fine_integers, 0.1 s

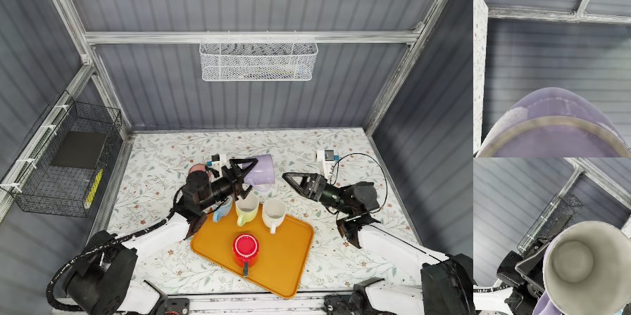R 282 -90 297, 41 89 19, 56 -8 -82, 97. L 320 5 273, 51 -86 4, 3 6 100, 84. Camera -118 60 882, 63 -1 -78, -2 -100 -1
28238,-9009,29657,-14304,-1082,-8333,9678,32049,531,27262,14786,4538,3782,8428

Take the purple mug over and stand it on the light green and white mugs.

28150,-9030,29038,-14358,-967,-8243,9730,32077,485,30826,13788,4011,4254,4326
